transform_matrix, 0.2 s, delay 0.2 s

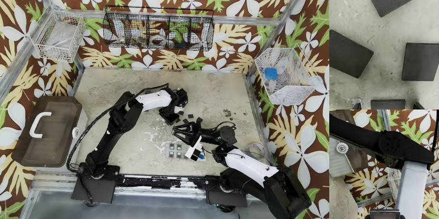R 136 -42 273, 0 99 16, 26 -16 95, 22. L 315 -7 13, 0 0 -100, -70 -72 0, 46. Camera -169 -16 926, 52 3 -85, 9 -100 2
right matrix: -0.964 0.264 -0.003 0.136 -0.045 -0.155 0.987 -0.042 0.260 0.952 0.161 0.273; gripper: 0.022
left matrix: 0.716 -0.698 -0.003 0.315 -0.698 -0.716 0.003 -0.007 -0.004 0.000 -1.000 0.013; gripper: 0.046

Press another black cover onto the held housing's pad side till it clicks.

right matrix: -0.965 0.264 -0.004 0.135 -0.047 -0.155 0.987 -0.042 0.260 0.952 0.161 0.273; gripper: 0.009
left matrix: 0.716 -0.698 -0.010 0.313 -0.698 -0.716 0.010 -0.005 -0.014 0.000 -1.000 0.010; gripper: 0.030
